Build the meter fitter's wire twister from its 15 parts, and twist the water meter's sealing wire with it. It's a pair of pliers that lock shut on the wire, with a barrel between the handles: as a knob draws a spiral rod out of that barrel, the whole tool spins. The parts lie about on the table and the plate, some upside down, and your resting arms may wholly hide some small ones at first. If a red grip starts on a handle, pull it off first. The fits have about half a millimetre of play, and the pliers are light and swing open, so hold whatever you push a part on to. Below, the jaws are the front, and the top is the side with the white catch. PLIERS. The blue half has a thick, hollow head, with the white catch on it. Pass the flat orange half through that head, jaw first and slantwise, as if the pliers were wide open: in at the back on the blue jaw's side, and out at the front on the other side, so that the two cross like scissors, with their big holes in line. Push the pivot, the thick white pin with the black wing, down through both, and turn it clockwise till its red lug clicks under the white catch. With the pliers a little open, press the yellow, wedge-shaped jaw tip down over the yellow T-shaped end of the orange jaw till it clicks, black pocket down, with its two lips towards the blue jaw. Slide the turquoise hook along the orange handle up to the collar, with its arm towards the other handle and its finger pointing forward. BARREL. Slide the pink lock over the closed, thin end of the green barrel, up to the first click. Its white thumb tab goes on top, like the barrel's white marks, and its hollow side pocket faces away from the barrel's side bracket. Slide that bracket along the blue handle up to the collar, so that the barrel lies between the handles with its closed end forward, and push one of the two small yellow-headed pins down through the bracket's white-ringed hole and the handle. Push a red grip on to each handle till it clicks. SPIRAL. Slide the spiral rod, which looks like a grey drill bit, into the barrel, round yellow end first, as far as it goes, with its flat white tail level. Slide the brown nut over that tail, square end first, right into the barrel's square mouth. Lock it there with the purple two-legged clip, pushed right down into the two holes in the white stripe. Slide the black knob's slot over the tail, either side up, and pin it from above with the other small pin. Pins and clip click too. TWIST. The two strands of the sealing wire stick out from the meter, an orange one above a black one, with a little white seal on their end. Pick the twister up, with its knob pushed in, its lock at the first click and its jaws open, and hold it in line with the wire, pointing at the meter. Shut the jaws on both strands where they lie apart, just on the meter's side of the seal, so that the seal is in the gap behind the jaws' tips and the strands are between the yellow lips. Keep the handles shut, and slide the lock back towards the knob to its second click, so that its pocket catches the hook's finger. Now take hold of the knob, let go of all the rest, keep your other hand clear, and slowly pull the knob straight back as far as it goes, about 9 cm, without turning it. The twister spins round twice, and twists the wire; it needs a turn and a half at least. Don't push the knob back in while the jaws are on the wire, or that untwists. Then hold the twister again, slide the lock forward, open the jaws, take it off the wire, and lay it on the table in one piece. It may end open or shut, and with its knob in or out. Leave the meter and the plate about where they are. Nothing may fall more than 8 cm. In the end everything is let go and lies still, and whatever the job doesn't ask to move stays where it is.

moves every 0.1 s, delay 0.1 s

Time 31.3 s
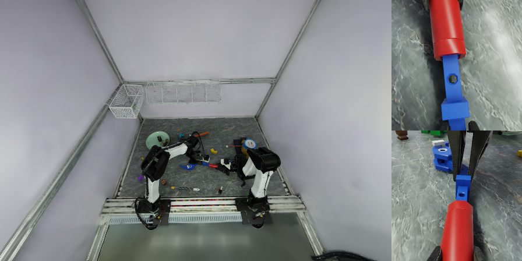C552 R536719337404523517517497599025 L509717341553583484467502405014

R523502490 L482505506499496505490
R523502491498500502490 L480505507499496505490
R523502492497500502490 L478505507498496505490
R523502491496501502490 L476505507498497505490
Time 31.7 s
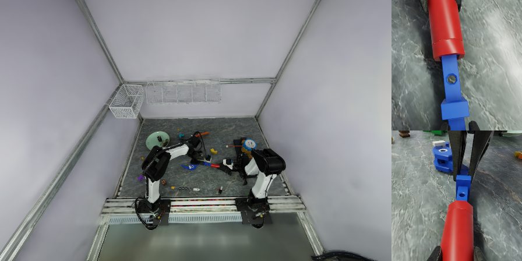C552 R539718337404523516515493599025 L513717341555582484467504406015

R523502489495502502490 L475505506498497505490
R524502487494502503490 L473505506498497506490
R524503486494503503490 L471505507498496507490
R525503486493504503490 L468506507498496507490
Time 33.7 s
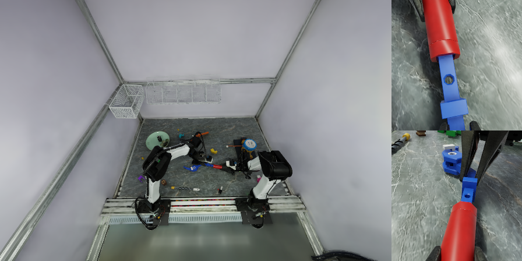C552 R542716334403522510507487599026 L515715338559578479462504407016

R491499512503499504490 L488503508501496504490
R487500516504498505490 L484504510501495505490
R485501517504497506490 L481505511501494506490
R484500516505497506490 L480504511501494506490
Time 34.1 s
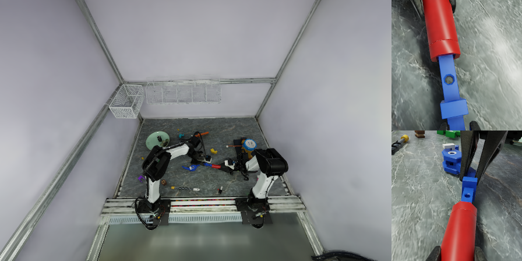C552 R539718336402519508506491599026 L512716340556581481464503407016

R484501517507497505490 L478505511502493507490
R483505518510498504490 L475506511502493508490
R482508518512498504490 L474508512502492509490
R500500500500500500490 L500500500500500500490
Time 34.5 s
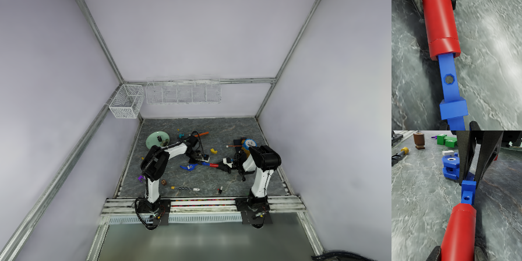C552 R536718338401514505505495600026 L508716341555582482466502406015

R500500500500500500490 L500500500
R507500495 L503500499
R506500495
R506500495 L501500502
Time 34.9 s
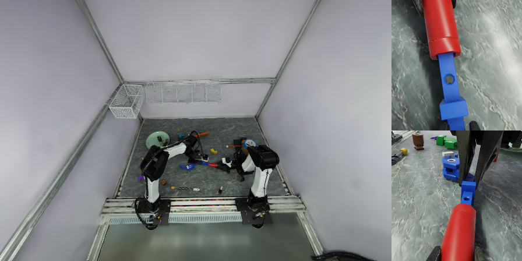C552 R535718338401515505504495600026 L508716341554582482466502406015

R505500496 L501500502
R505499497 L502500502
R504499497 L501499502
R504499498 L501499502
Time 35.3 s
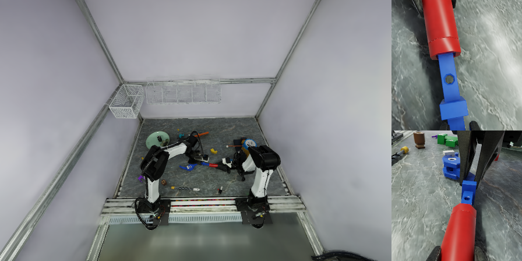C552 R535718338401515505504494600026 L508716341554582482466501406015

R506500496498503501490 L494504502500498503490
R507501494497507502490 L486508503500497507490
R510501492497507502490 L481511504500496510490
R513501494497505502490 L474513506499494512490
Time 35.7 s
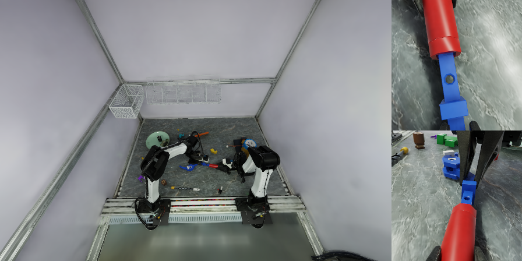C552 R536718336401514508507496600026 L508716340554582480464501407015

R513501497497503501490 L475513507499493512490
R514502497497502501490 L476513508500493511490
R516501498498501501490 L484508508500494507490
R516500500500500501490 L492504507500496503490
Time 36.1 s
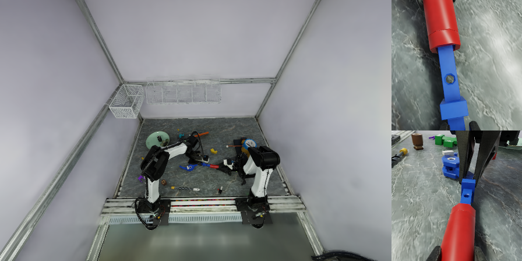C552 R537718335401515509508495600026 L508717340554582481465501406015

R518500498 L490505507500496504490
R520501495498501502490 L487506507500496504490
R521501492497502502490 L486505506500497504490
R522501490496502502490 L485505505499497504490
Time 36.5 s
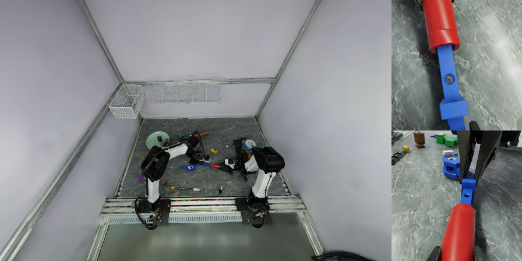C552 R540717336401515507506493600026 L511716340555581482465503406015

R522500489496503502490 L483505505499497504490
R522500487495503502490 L482504505498497504490
R500500500500500500490 L500500500500500500490
R500500500
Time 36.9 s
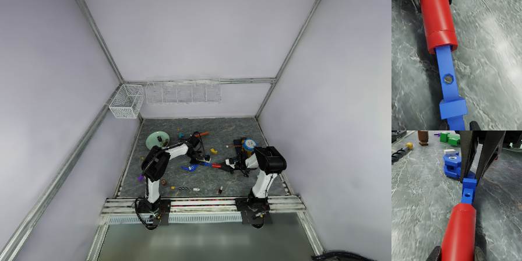C552 R541717337401515504503490600026 L512716340556581482465503406016

R495502502 L498501500
R495502502 L497501501
R497501504 L498500502
R499501505 L500500502
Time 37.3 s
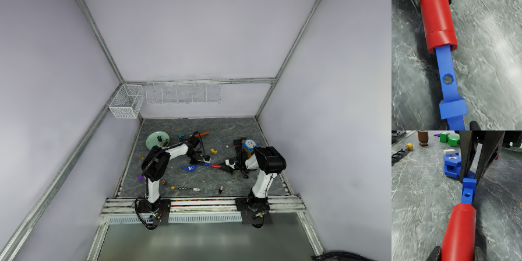C552 R540718336401515505504492600026 L511716339555581481465502406016

R499500504 L501499503
R500500503 L501499503
R500500503 L501499503
R501500503 L501499503
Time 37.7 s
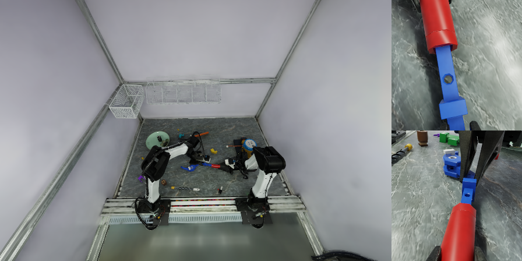C552 R540718336401515505504492600026 L510716340555581481465502406016

R501500503 L501499503
R499500506503500500490 L498500505501498500490
R497500509504500501490 L495501506501497501490
R493501512504499502490 L490503508501496503490
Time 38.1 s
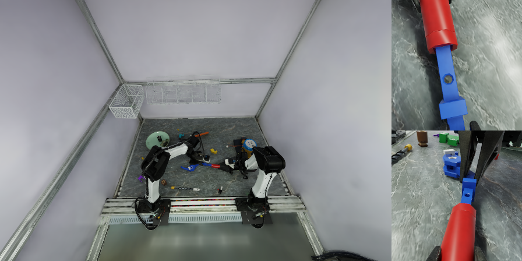C552 R539718337401515505504494600026 L510716340555581481465502406016

R490502514506498503490 L486504508501495505490
R500500500500500500490 L500500500500500500490
R500500500 L500500500
R503499498
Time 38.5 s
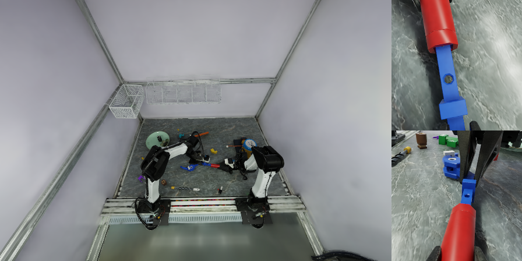C552 R539718337401514505504494600026 L510716340555582481465502406016

R504499498
R503499498500500500518 L501500504502497499490
R503499498500500500518 L502499506503494499490
R503499498500500500516 L502499507505490498490
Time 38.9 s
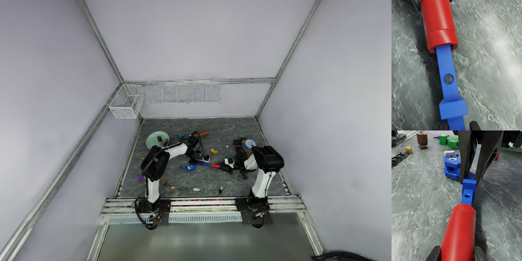C552 R539717336401513504503493600042 L507718340552584483466501406014

R503500499 L508492509507486493487
R502501498 L512492509506485492489
R500502496496500499500 L516492513505485492489
R499504496494502497500 L518493515504487492489
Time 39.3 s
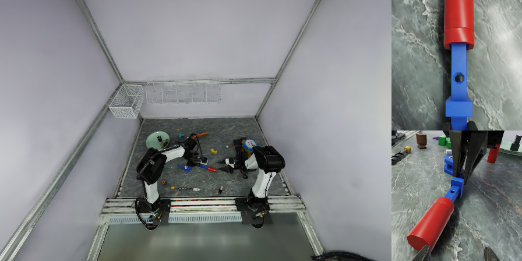C552 R540717337401513505504491600043 L505718338552585488470505405012

R499506497493503494500 L518493514502489492490
R499507496492505490500 L518493514502490492490
R499508496491506487500 L518493515502490492490
R499508494490507486500 L518494514500490493490
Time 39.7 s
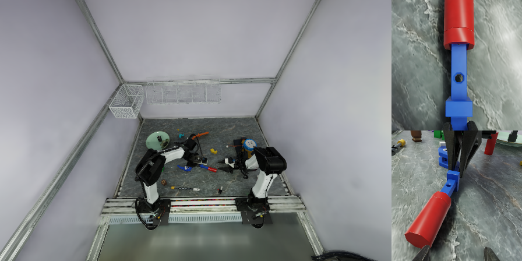C552 R541718339403523511509492599043 L505718338552585489471506404012

R497509493489506486500 L517495513499491494490
R497510492488507486500 L517497512497491495490
R498511493488507486500 L517498512495491496490
R499510493488507486500 L517499513494491496490
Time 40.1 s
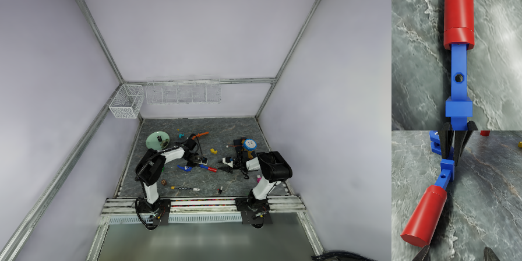C552 R540718338408537515514495599043 L505718338551585488471503404012

R499509493489507486500 L518500513495491496490
R498507493491506488500 L518500513496491495490
R497505494492505491500 L518500514498490494490
R498505495494503495500 L518500514498490494514
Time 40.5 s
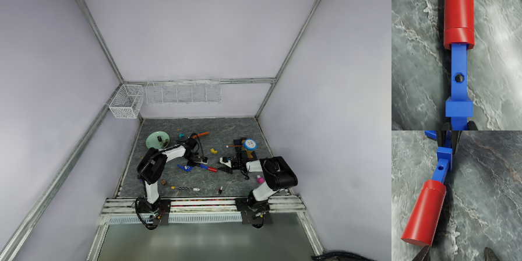C552 R540719338414548517518497598043 L505718338549586486471501404012

R498504495495502498500 L518500514499490494511
R498503496496501500500 L518500514499490495509
R497501496497500501500 L523490518503490492500
R497501495497500501500 L524491518504491494500
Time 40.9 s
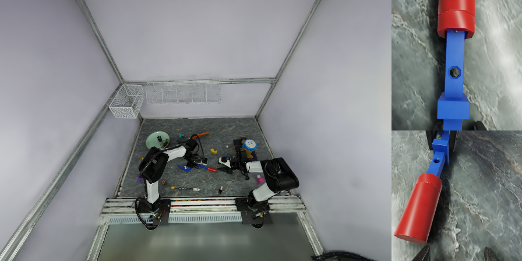C552 R540720338415550518519498598043 L503721337545588483473495404023

R497500495497500501500 L523491519505492496500
R497500496 L524490519505493495500
R498500497 L524490520505493495500
R499500498 L523490519505493493500
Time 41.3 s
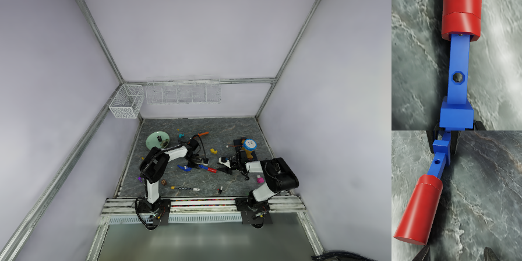C552 R540720337415550517520501598043 L504721336542590484474495404023

L523490520505493492500
L523490519505493491500
L523490520505493491500
R499498501 L523490520505493491500
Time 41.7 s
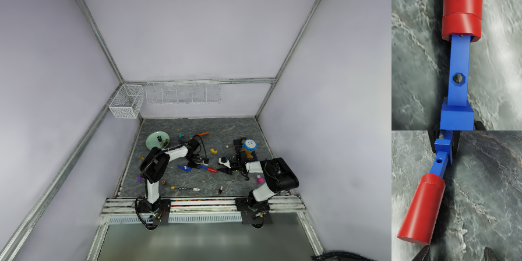C552 R540720336415550516520502598043 L504721336541590484475494403023

L521490519505494491500
L519491518505495492500
L517491517505496492500
L516491516505497492500
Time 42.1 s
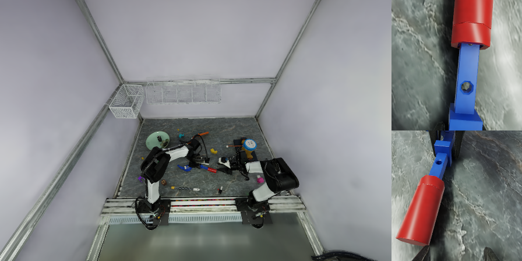C552 R539720336415550517520501598043 L506721337542589485477494403023

L514491515505497493500
L513491514505498493500
L511491512505499494500
L510491510504500495500
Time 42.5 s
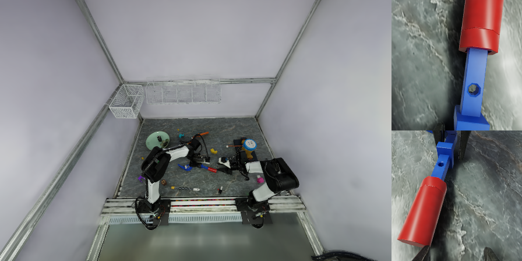C552 R539720336415550517520501598043 L507721339544589488480497402023

L508492507503500496500
L505493505502500497500
L503495501
L501496499
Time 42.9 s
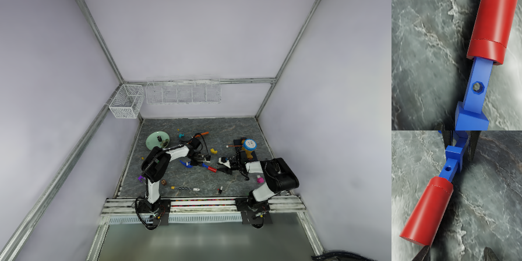C552 R539720336415550517520501598043 L509720341547588491480500402023

L501496499
L501497499
L501497499
L500497498
L500498498
L500498498
L500498499
L500498499
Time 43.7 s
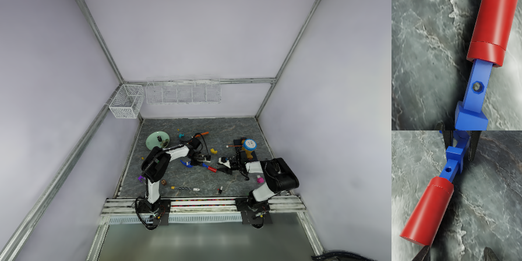C552 R539720336415550517520501598043 L510720341548587490480500402023

L499498499
L498499500
L498499500
L498499500
L498499500
L498500500
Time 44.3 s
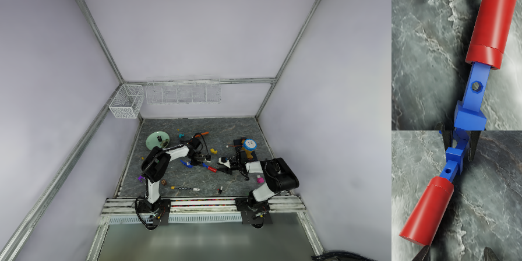C552 R539720336415550517520501598043 L510719341548587490480500402023

L498500500
L498501500
L498502500
L499502500
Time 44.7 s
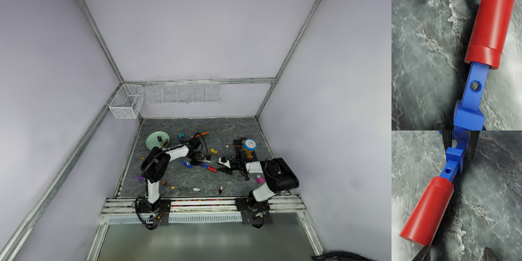C552 R539720336415550517520501598043 L510719341548587490480500402023

hold
R503498496499499500500 L496498499
R505496493497499499500 L493495499499500501500
R512490490497498499500 L490486499499498502489
R517484489496498499500 L489479501499497503489
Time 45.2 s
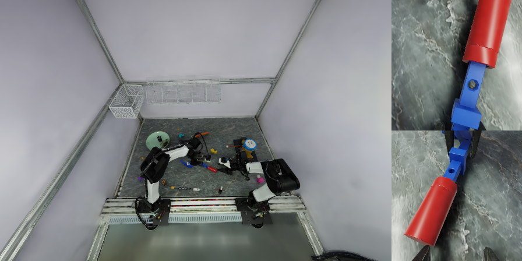C552 R540719334415551515518502598043 L509718340548587489480499402018

R522477490497498500500 L493479502498491504494
R524472488497498500500 L496482505498484506500
R523469483496498501500 L498493503496478509500
R522467479496498502500 L498500502495475511500
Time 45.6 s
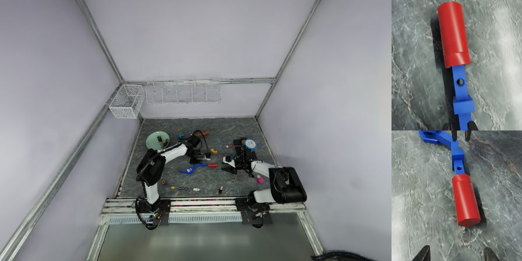C552 R548711334416552517520499598043 L508711341546589493490498401012

R514477481495497502500 L500503501496481508500
R509480484496498502500 L500502501496480508500
R507482487497499502500 L501501503497478509500
R506485493 L503499502497476510500
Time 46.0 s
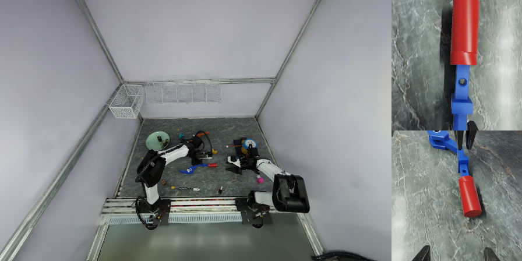C552 R552704331416551516519500598043 L509711340539592496509492401012

R505488498 L504499501496475510500
R502493499 L501502501496474511500
R501495499498500502500 L500504501495473512500
R501496500498501502500 L500507500495473513500
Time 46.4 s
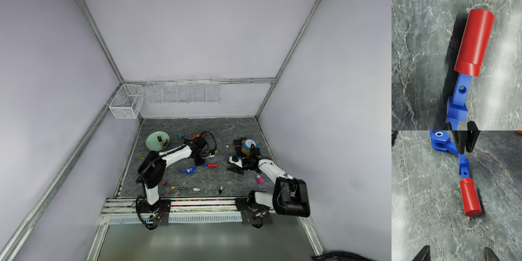C552 R553702330416551517518498598043 L512708339533595502530491405012

R501496500498501502500 L499510500494472513500
R501496500 L498514499493472514500
R501497500 L496516498493472515500
R500497501 L497515498493473515500
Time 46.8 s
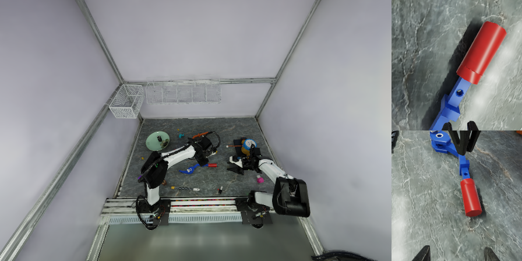C552 R553702330415550517519500598043 L514707338524597504553490416012

L497514497493473515500
L497514497493473515500
L496514496494473515500
L496514496494473515500
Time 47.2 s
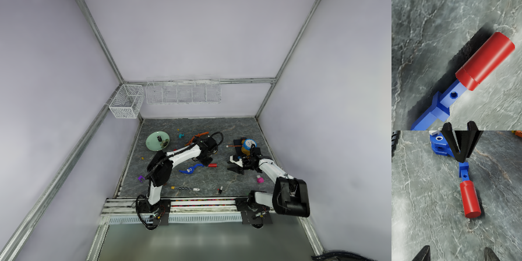C552 R553701330415550517519500598043 L517707338515599502572491431012

L496514496494474515500
L497514498495479513500
L496515499496484512500
L494515499497490510500
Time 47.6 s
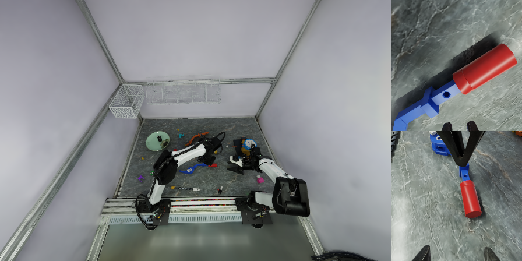C552 R553701330415550517519500598043 L520706337507600500585494448012

L492515499498493509500
L492515499499496508500
L492515500499498507500
L494515501499499507500
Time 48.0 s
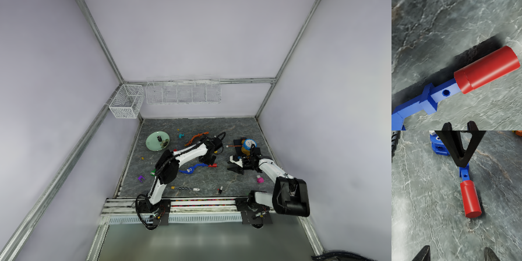C552 R553701330415550517519500598043 L519707337506600500587495451012

L494515501499499507500
L495513501500499506500
L496508500500499504500
L498502500
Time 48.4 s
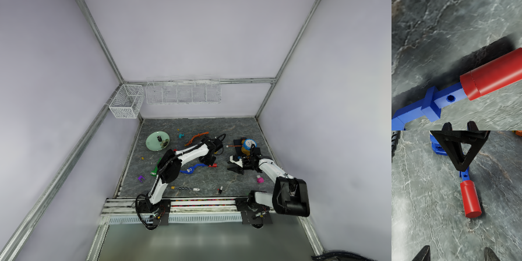C552 R553701330415550517519500598043 L518710337501600499588499452012

hold
hold
hold
hold
